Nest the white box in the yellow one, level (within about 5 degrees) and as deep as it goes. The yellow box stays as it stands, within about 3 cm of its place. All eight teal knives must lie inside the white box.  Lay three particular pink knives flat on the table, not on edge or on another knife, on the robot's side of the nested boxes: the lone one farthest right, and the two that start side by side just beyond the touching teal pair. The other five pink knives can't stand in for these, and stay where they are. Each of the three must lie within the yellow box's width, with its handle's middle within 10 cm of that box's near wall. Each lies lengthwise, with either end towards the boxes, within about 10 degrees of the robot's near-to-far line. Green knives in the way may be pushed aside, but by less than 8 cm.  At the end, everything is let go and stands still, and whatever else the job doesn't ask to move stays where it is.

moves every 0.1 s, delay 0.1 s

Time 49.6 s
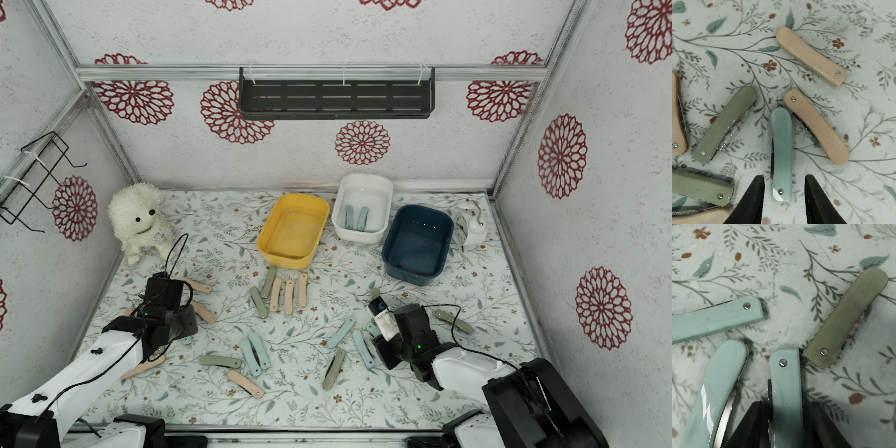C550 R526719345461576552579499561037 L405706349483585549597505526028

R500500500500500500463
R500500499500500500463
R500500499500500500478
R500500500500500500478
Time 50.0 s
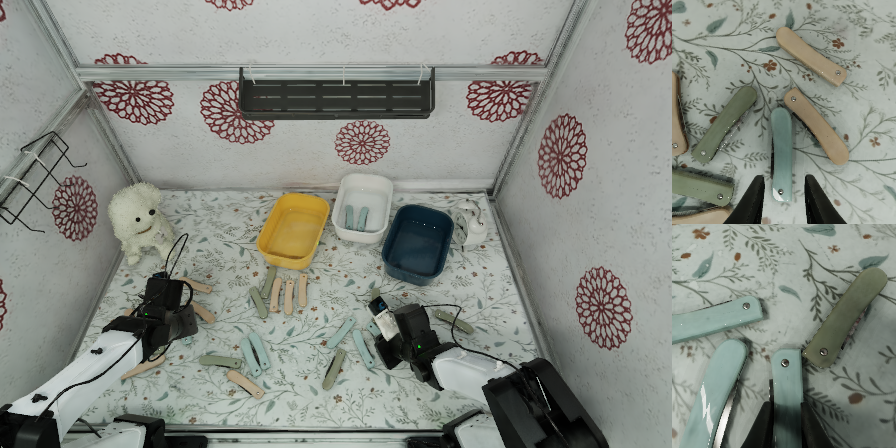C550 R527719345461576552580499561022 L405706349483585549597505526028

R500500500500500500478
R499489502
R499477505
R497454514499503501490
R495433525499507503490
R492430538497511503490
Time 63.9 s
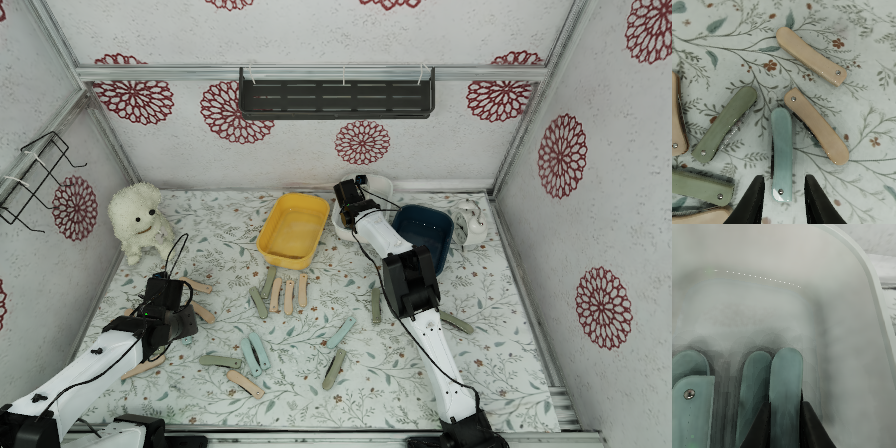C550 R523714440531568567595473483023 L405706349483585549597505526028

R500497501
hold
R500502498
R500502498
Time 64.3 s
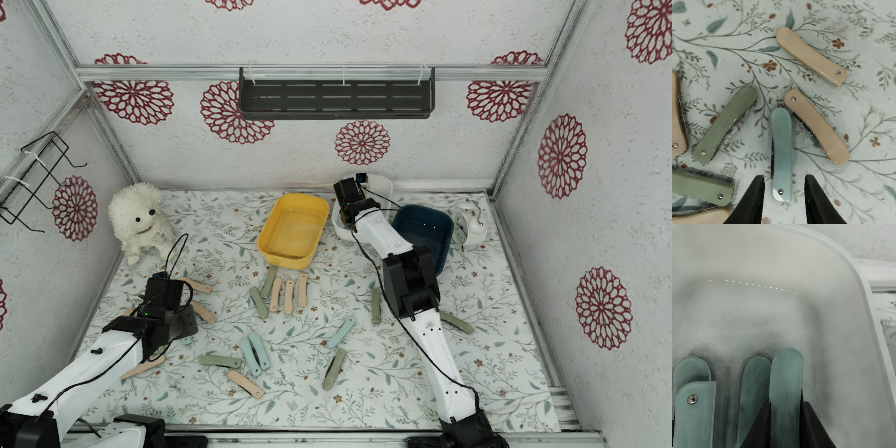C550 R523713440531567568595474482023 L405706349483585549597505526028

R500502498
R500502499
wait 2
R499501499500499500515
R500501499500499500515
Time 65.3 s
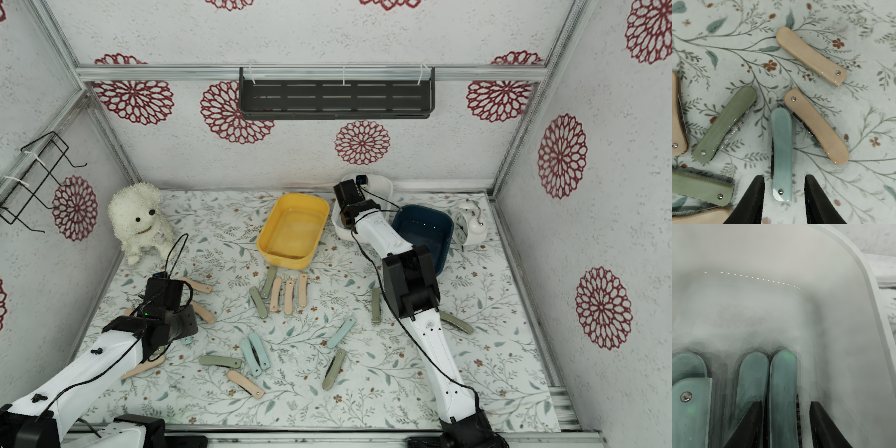C550 R523714440531567567595474482037 L405706349483585549597505526028

R499485496
R500474491
R500451482499500501500
R499427476
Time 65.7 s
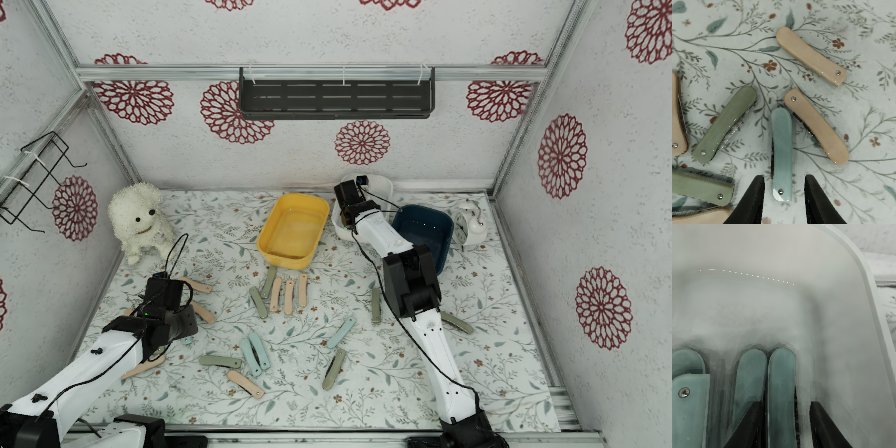C550 R524714438532568566595473483037 L405706349483585549597505526028

R492421460502504504500
R488428444503507506500
R480458427502510507500
R475484420501512507500
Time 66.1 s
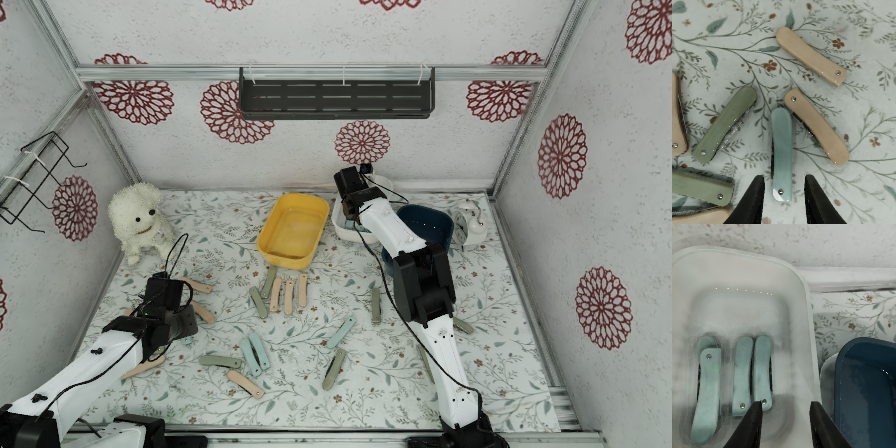C550 R523693427531569566595476480037 L405706349483585549597505526028

R476502419501515507500
R479505422502518508500
R482502424504520509500
R484498424505521510500
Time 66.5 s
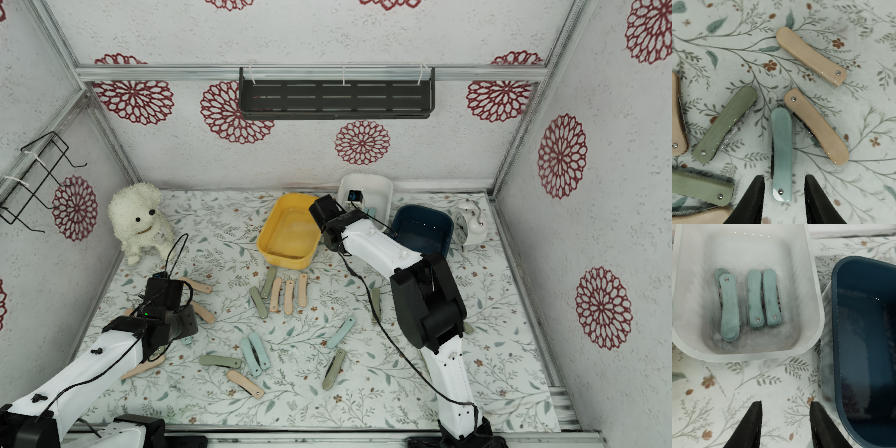C550 R513696400533573560594481472037 L405706349483585549597505526028

R485499423506521510500
R486503422505521509500
R487508422504521508500
R488511422504520507500
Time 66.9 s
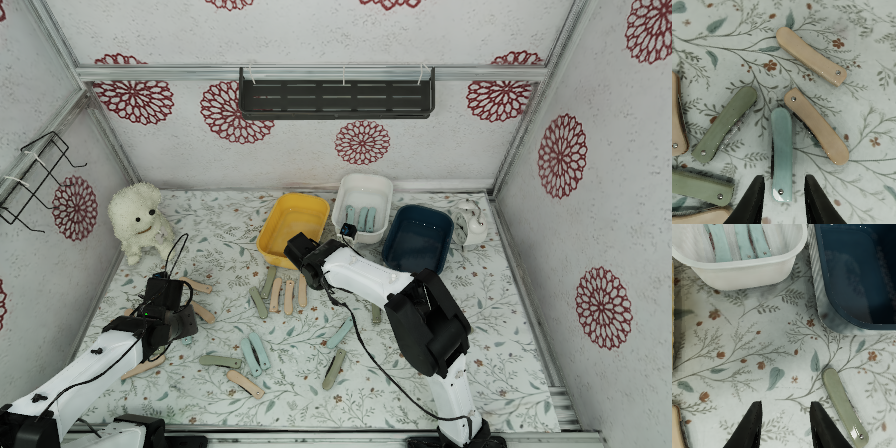C550 R504699376535575557590490458037 L405706349483585549597505526028

R492512427503518506500
R494511432503517505500
R498506449503514503500
R500503461502511502500
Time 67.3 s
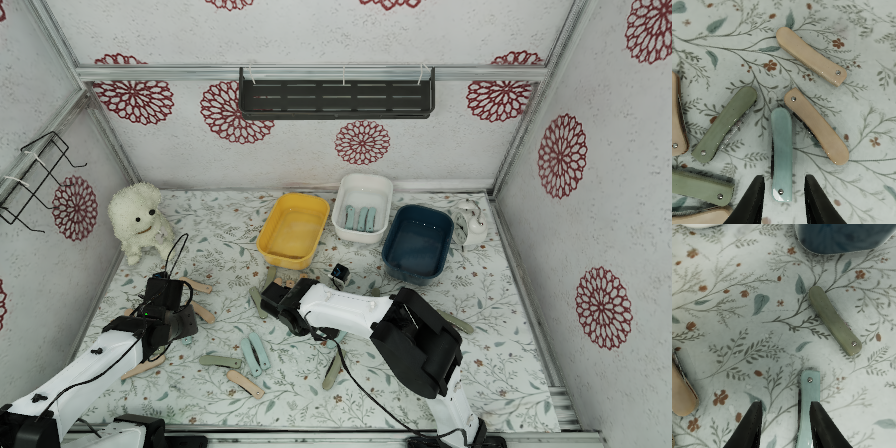C550 R497705354536576554585497447037 L405706349483585549597505526028

R505500476501508500500
R509498486500506498500
R511497492499504497500
R510496494499503497500
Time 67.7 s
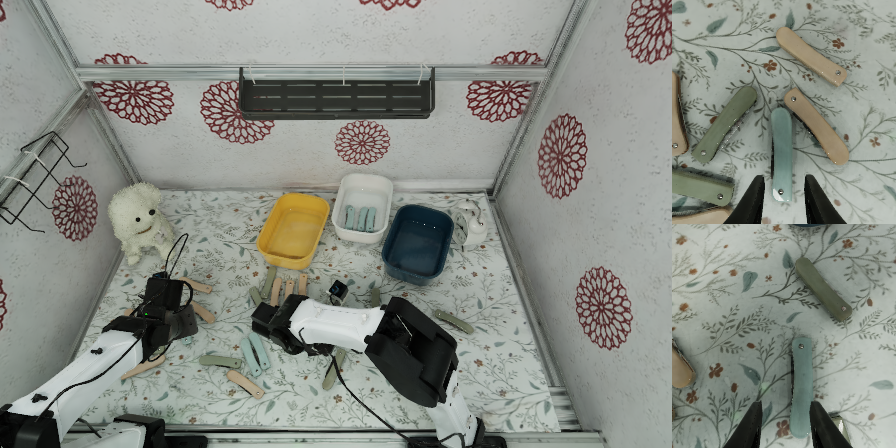C550 R495706347537576553581502442037 L405706349483585549597505526028

R510496494499502496500
R509496494499501496500
R508496495499501496500
R506496497
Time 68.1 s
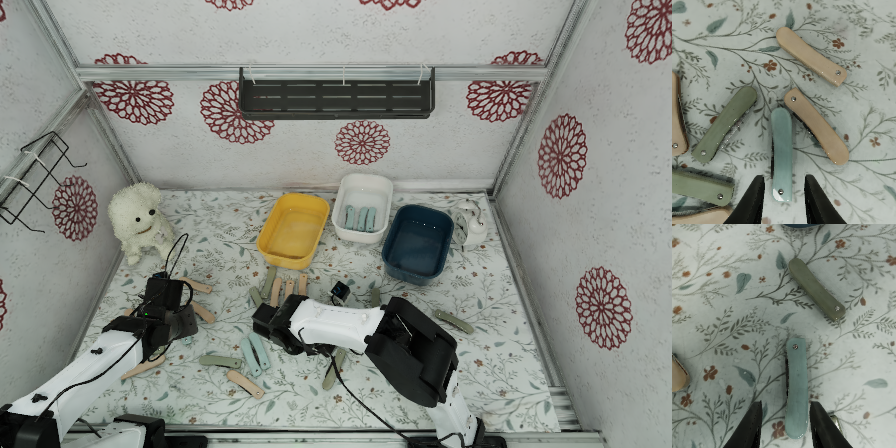C550 R496706347539576552580500440037 L405706349483585549597505526028

R504497499
R501497500
R500497501
R499498501
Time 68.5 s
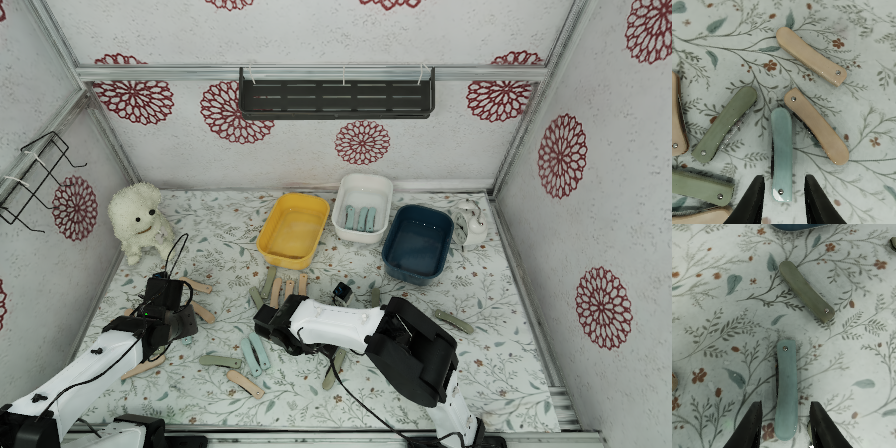C550 R498706346541575551580497440037 L405706349483585549597505526028

R499498502
R499498502
R499499502
R498499501
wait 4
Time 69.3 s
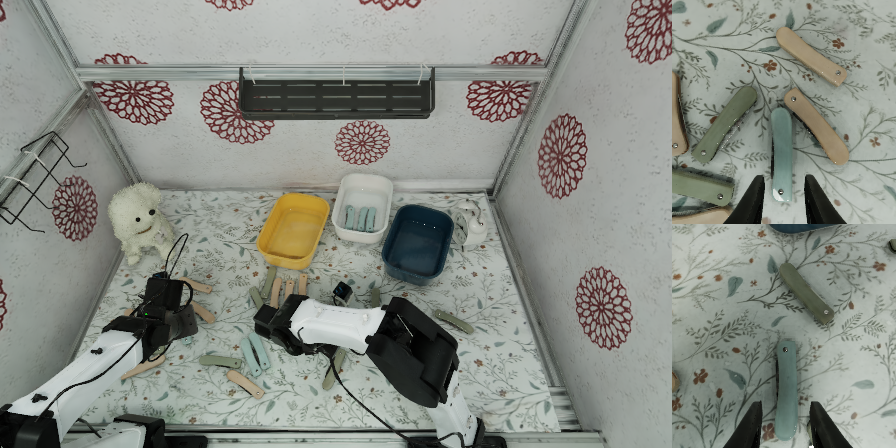C550 R498706346541575552580498440037 L405706349483585549597505526028

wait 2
R502510503
R505521505
R508532507
R510539507
R508537509
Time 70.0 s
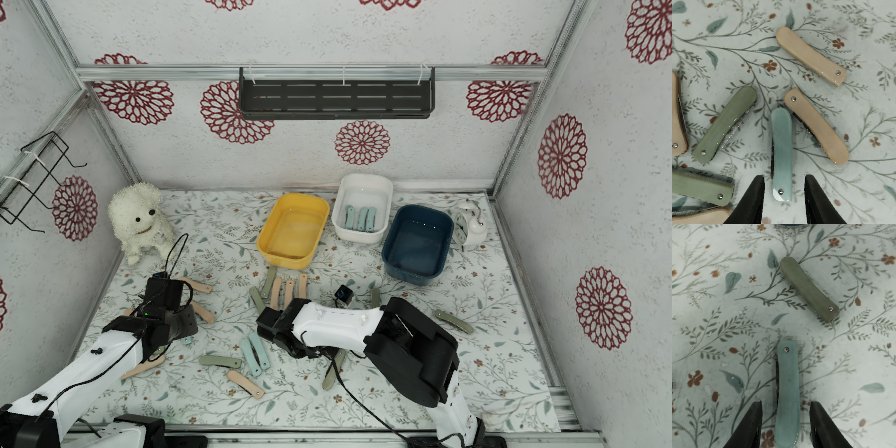C550 R499710347540575553580500440037 L405706349483585549597505526028

R506535508
R504526505
R504519503498499498500
R505514501498499497500
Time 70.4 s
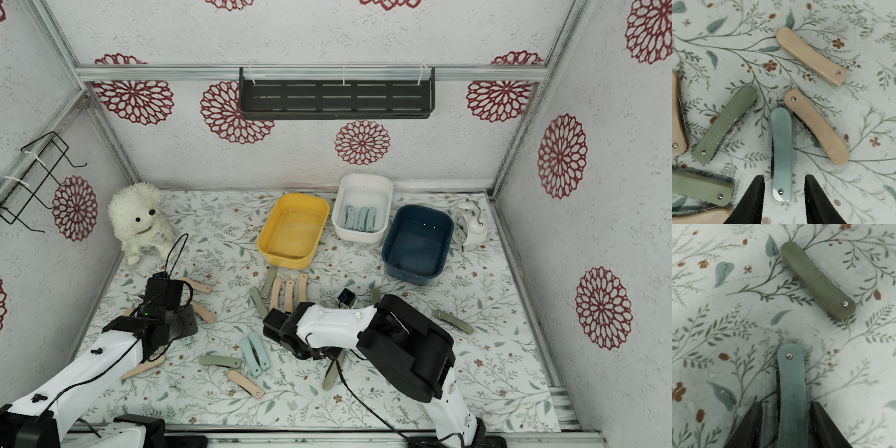C550 R499716349538575553580502439037 L405706349483585549597505526028

R507513500497500497500
R508513499497500496500
R508513499497500496500
R507512498497500496500
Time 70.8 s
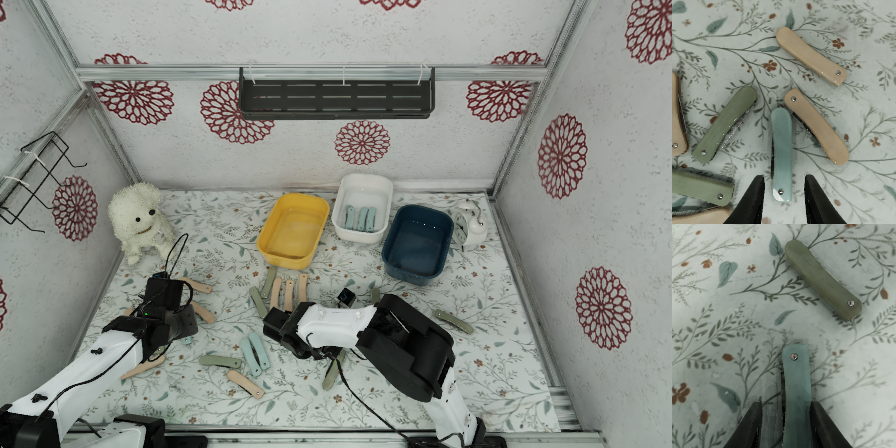C550 R499717349538575553580503440037 L405706349483585549597505526028

R505508498498500497500
R502504499
hold
hold
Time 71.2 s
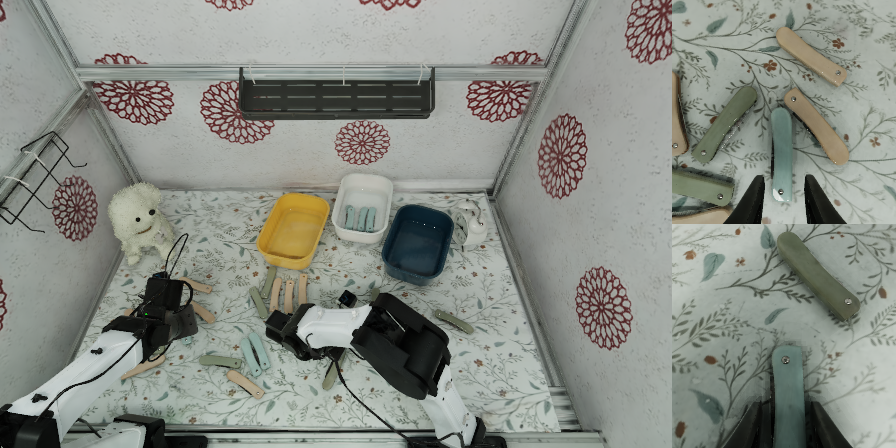C550 R501719349540575552580499440037 L405706349483585549597505526028

hold
R500500500499500500463
R500500500499500500463
R500500499500500500479
R499500499500500500479
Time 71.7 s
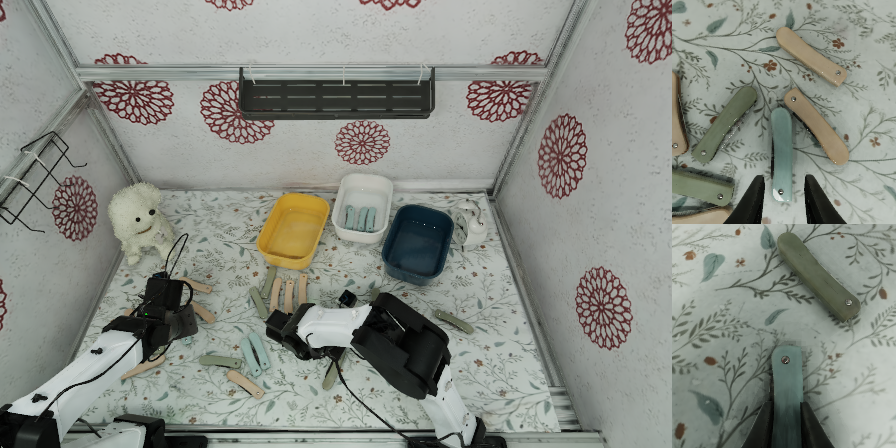C550 R501719349541575552580499440022 L405706349483585549597505526028

R499500499500500500479
R500488500
R500476500
R503460518500497500490
R503445537501494502490
R506445562502491504490
R509454575502488503490
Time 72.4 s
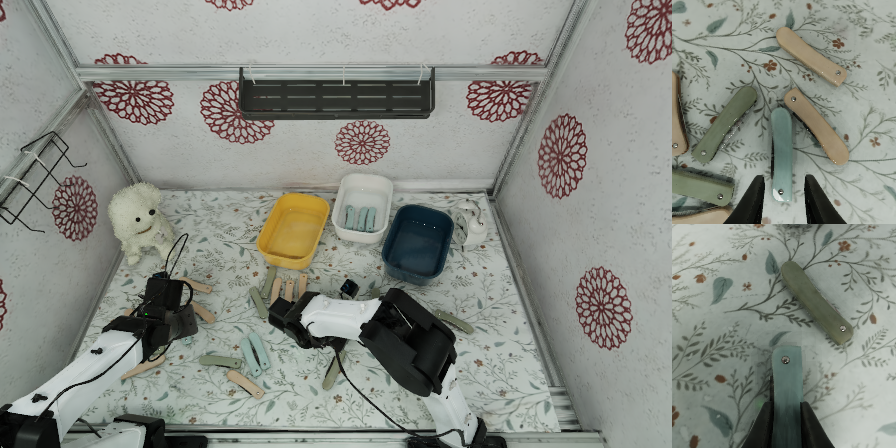C550 R503712355541576551580496441022 L405706349483585549597505526028

R508466580501484501490
R505472582501481501490
R500475584501479502490
R498479585501478502490
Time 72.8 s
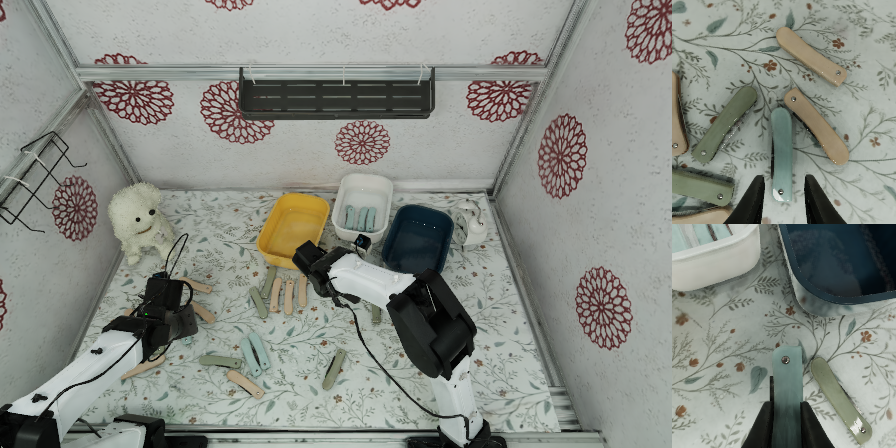C550 R511703379537576554585496447022 L405706349483585549597505526028

R498480586501478502490
R498478586502478502490
R498477586503479503490
R499476585503479503490
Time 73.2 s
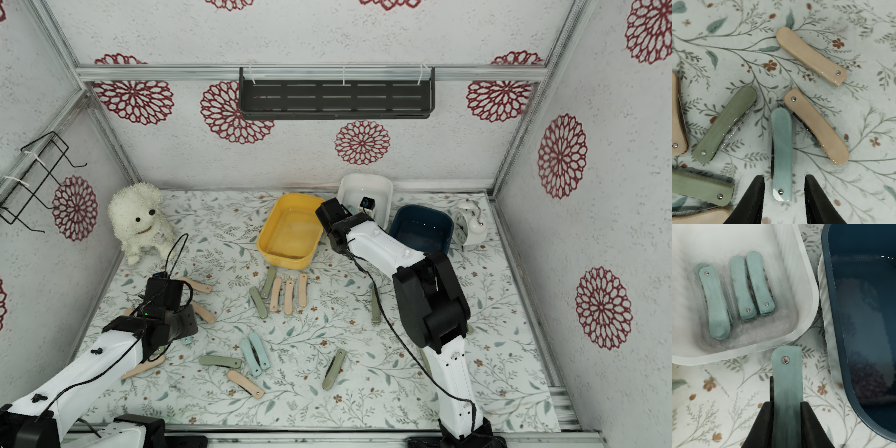C550 R516699405528577557592495461022 L405706349483585549597505526028

R499485582502481502490
R501495578501482502490
R499519556500486501490
R498539535498489501490
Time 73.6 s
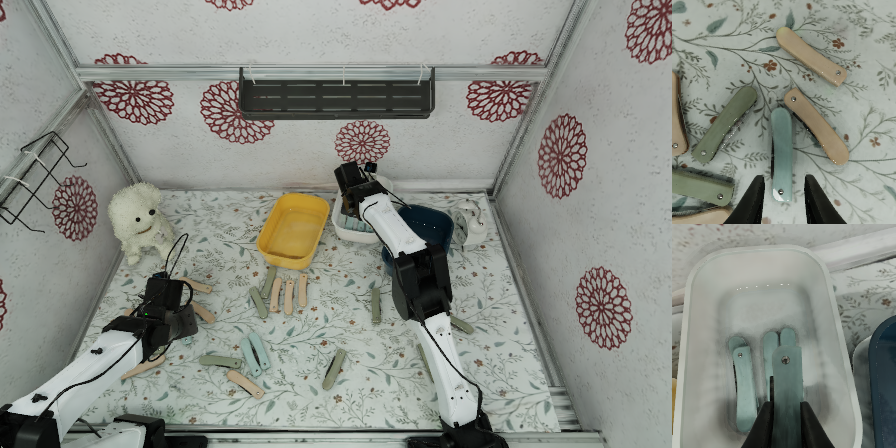C550 R520697433519575564596499473022 L405706349483585549597505526028

R495546515497492500490
R490537515501494502490
R488518516505495504490
R489507518508497505490
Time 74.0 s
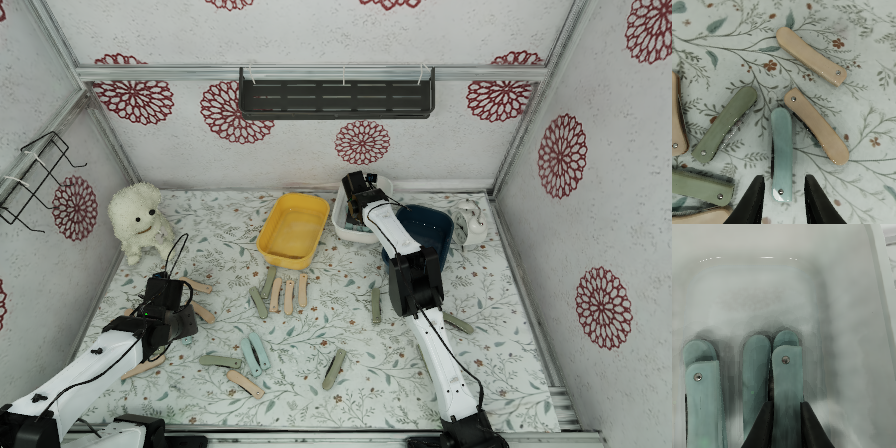C550 R523714437518580558597493479022 L405706349483585549597505526028

R489500516507497505490
R489500512506497504490
R489499510505497504490
R490499508504498504490
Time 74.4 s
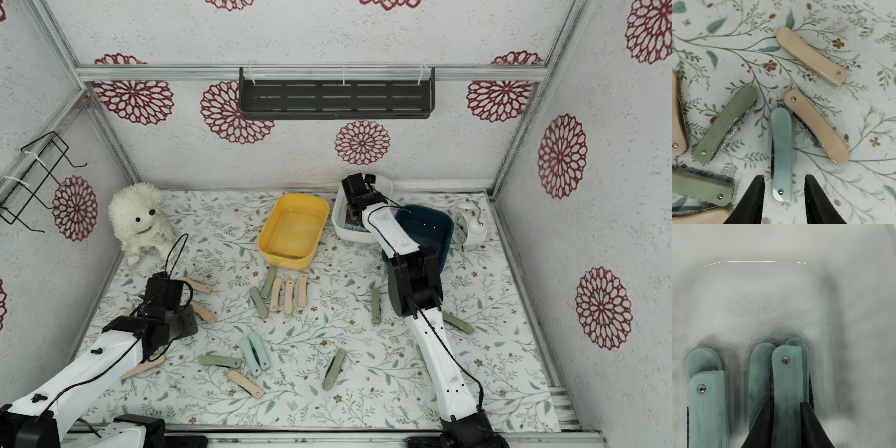C550 R522715439516578560598495480022 L405706349483585549597505526028

R491498507503498503490
R491498507503498503490
R492498506503498503490
R494498505502498503490
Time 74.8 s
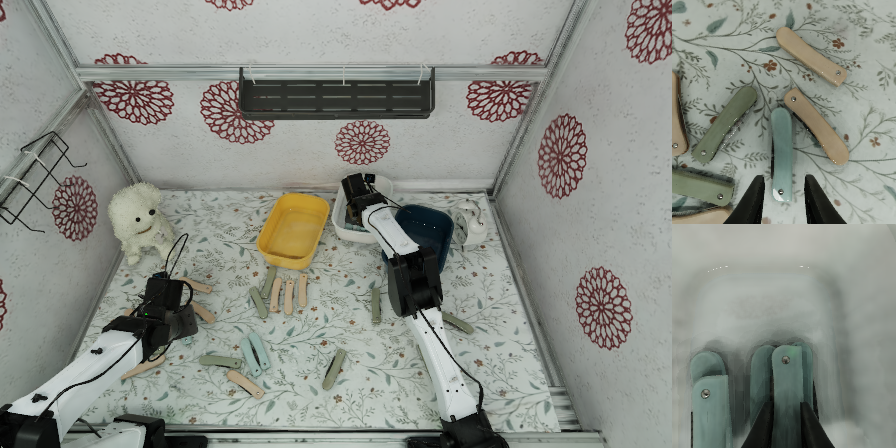C550 R521715440515577562598497480022 L405706349483585549597505526028

R496498503
R498498502
hold
hold
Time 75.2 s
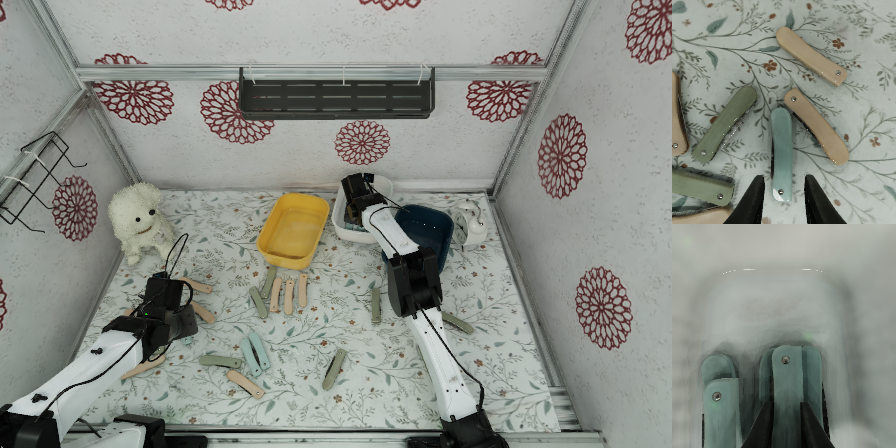C550 R520715441513577563598499482022 L405706349483585549597505526028

hold
hold
hold
hold
hold
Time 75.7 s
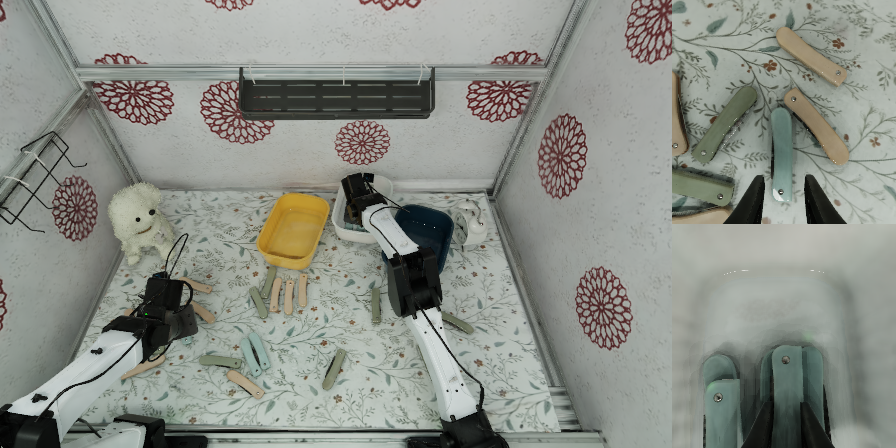C550 R520715441512577563598499482022 L405706349483585549597505526028

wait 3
R501499500501501499514
R501499500501501499510
R501499500501501499509
R502499500
R502499500
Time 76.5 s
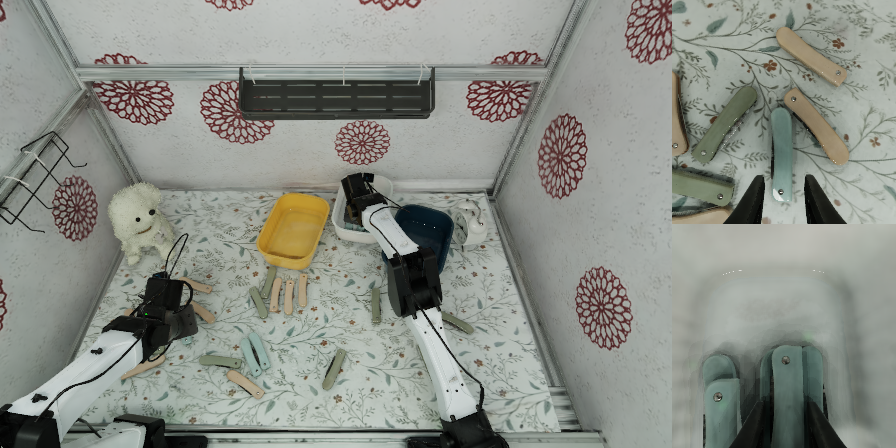C550 R520715441512577563598499482032 L405706349483585549597505526028

hold
R500486496
R499474491
R504449483500500502500
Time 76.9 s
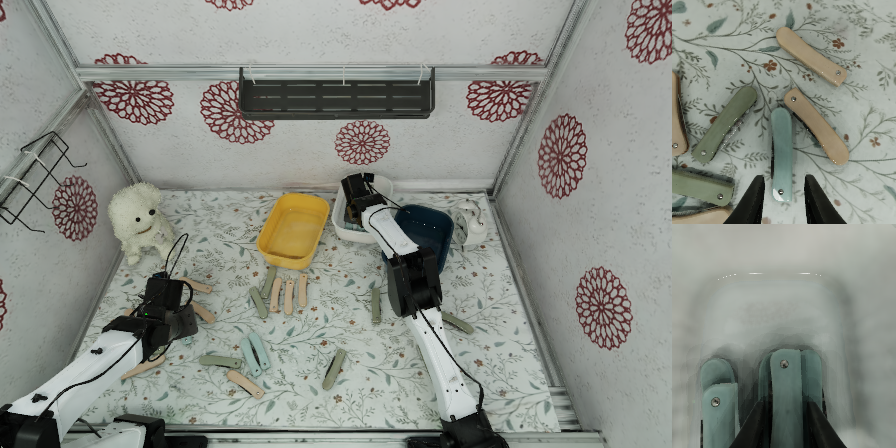C550 R520715441513576564598498481032 L405706349483585549597505526028

R509425477501500504500
R526418478506500509500
R539421484510500514500
R544451489509500513500
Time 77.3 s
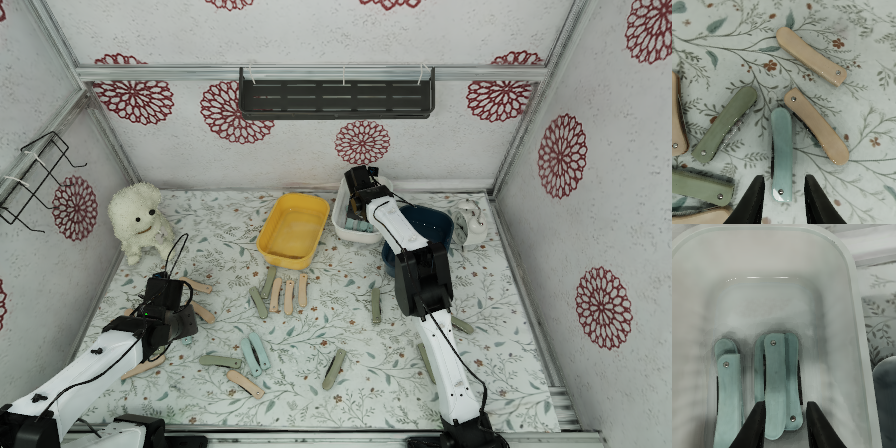C550 R524702433512578562598500481032 L405706349483585549597505526028

R539475500508500510500
R516491504506497507500
R497495503504495505500
R486487504504494504500
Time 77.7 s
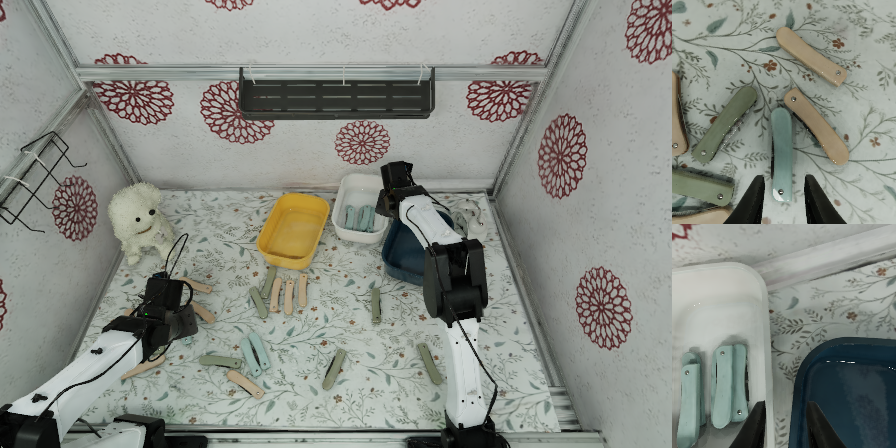C550 R540697431510576564597507476032 L405706349483585549597505526028

R488481505505496503500
R490481504505497503500
R492481504505497503500
R493482503504498502500
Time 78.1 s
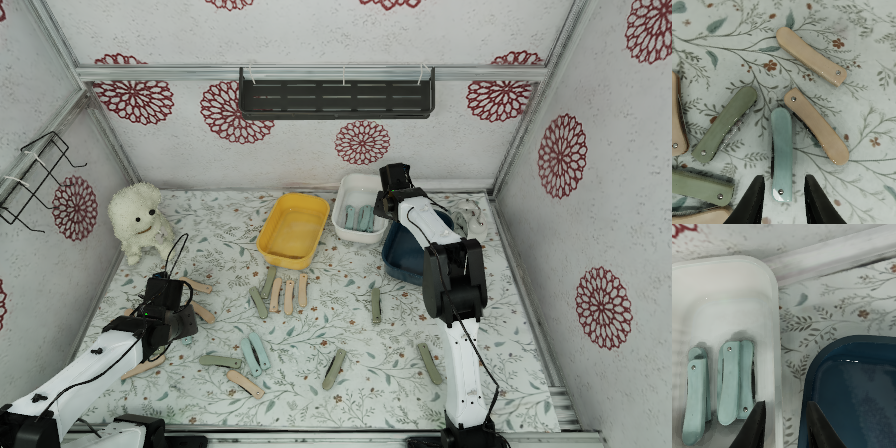C550 R538697431507576565597509479032 L405706349483585549597505526028

R496484502503498502500
R497487501
R499491502
R500495502
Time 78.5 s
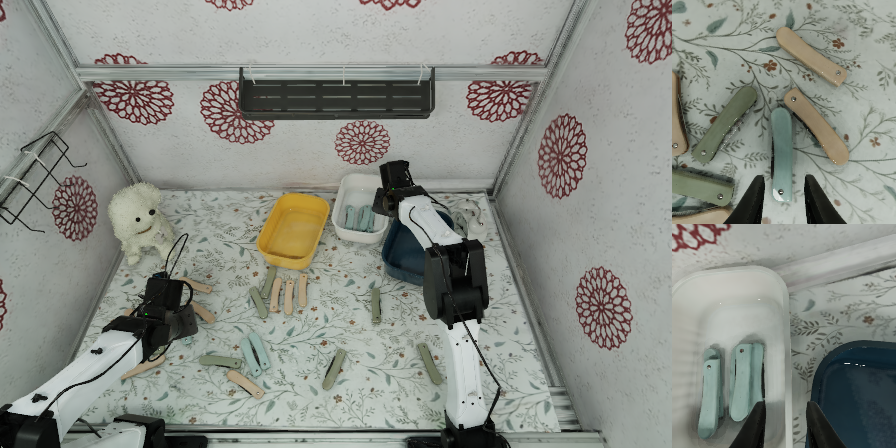C550 R536694431504574567598512481032 L405706349483585549597505526028

R501498501
R501502499
R501503499
R501503499
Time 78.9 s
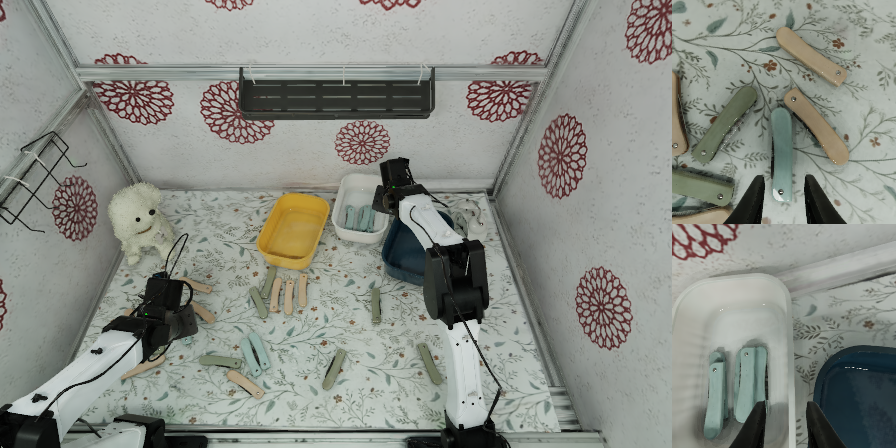C550 R536692432504573568598512481032 L405706349483585549597505526028

R501503499
R501503499
R501502499
R501502499
R501502499
R501502500
hold
R501507509501500499500
R501512518503499499500
R500521527505498498500
R500536532505497498500
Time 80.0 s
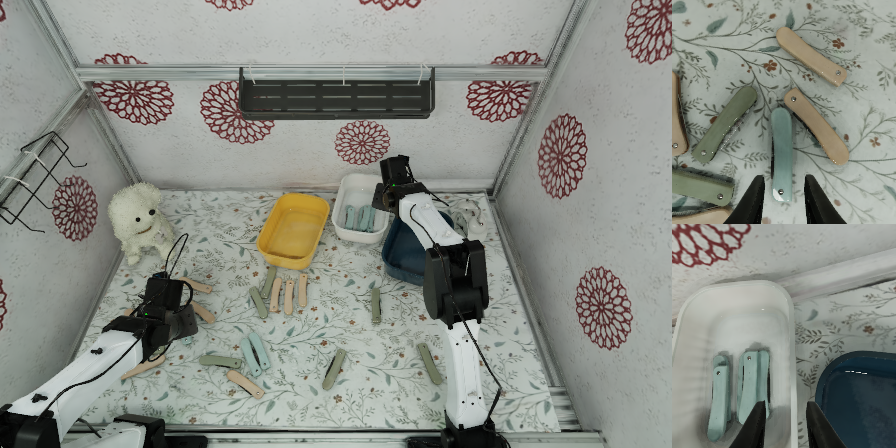C550 R536690434503571570598513483032 L405706349483585549597505526028

R501547527502498498500
R503547523
R503536518
R502525515
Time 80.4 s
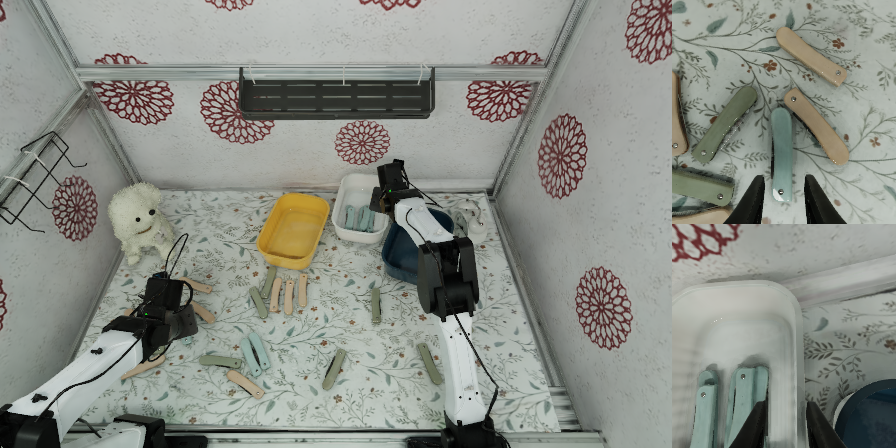C550 R535700440503570571598511485032 L405706349483585549597505526028

R502518511
R501516508
R502517506
R502519505
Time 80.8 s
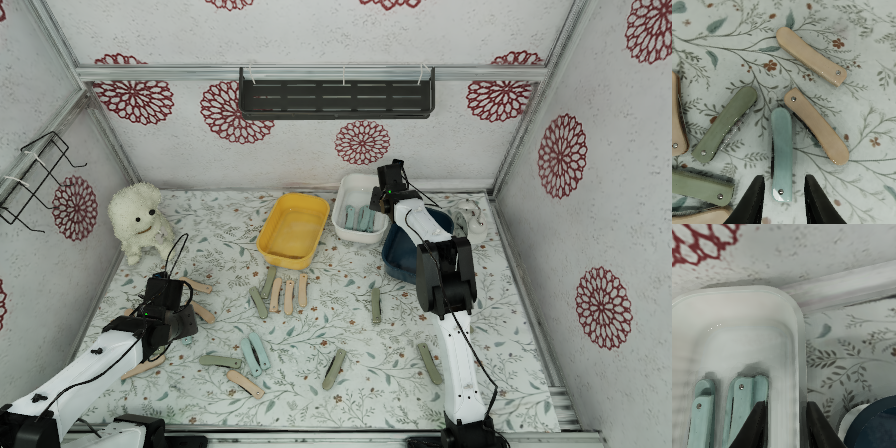C550 R535701442503568573598512485032 L405706349483585549597505526028

R502519504
R502520504
R502518503
R502515501
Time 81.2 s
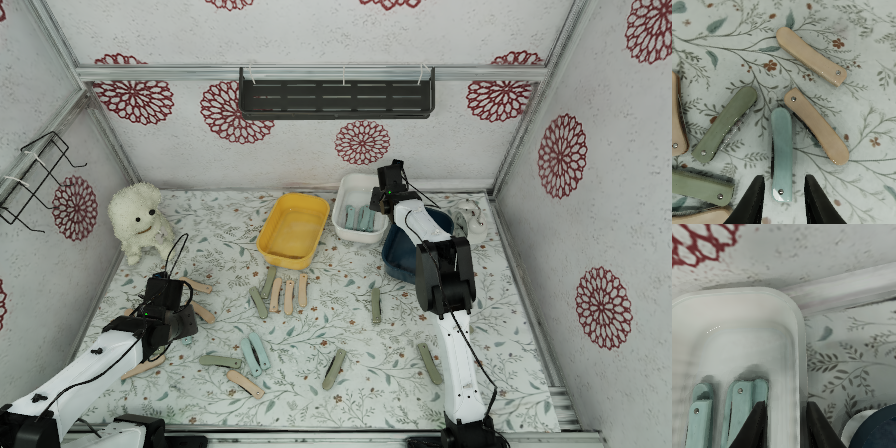C550 R536703443503568573598512485032 L405706349483585549597505526028

R501509499
hold
R500498499
R500498499
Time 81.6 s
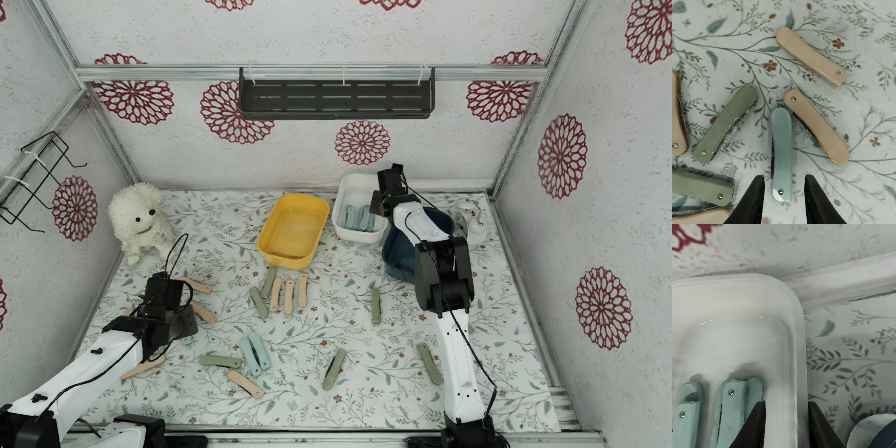C550 R536706444503569572598512485032 L405706349483585549597505526028

R500498499
R500498499
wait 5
R500498499500500500468
R500498499500500500468
R500498499500499500486
R499498499500499500495
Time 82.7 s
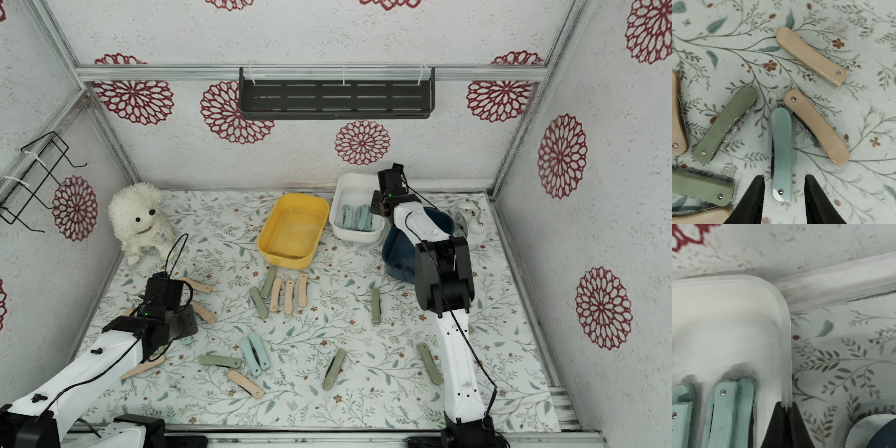C550 R536706444503569572598511485006 L405706349483585549597505526028

R499498499500499500495
R499498499500500500495
R500489499
R500479499
R500458498
R501438497
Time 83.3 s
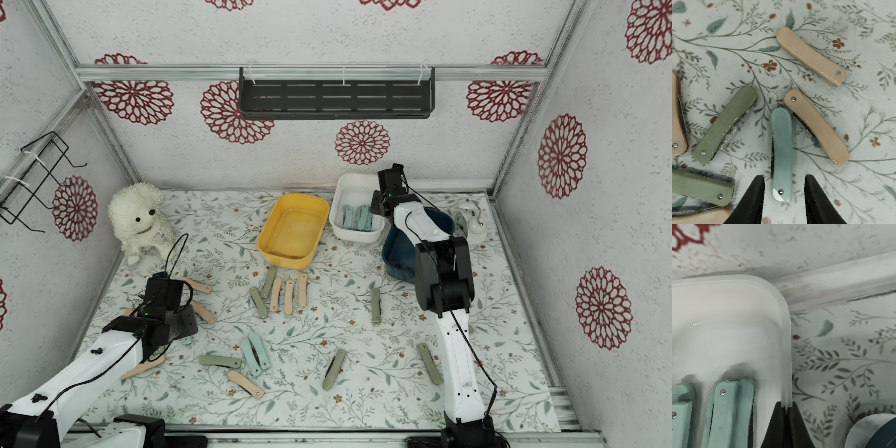C550 R536706443503570571598511485006 L405706349483585549597505526028

R501423499
R502414501506500502495
R502424501507501502495
R504444498504501502495
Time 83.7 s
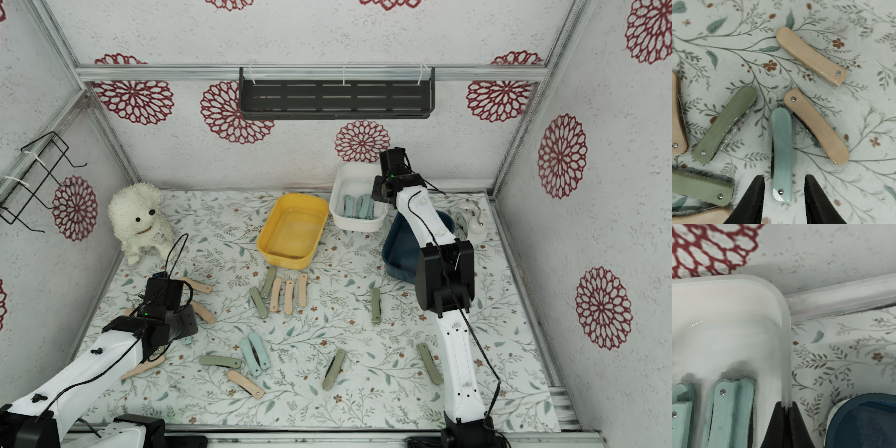C550 R536689443503571570599509486006 L405706349483585549597505526028

R504466497
R503480500
R502495503
R501499504
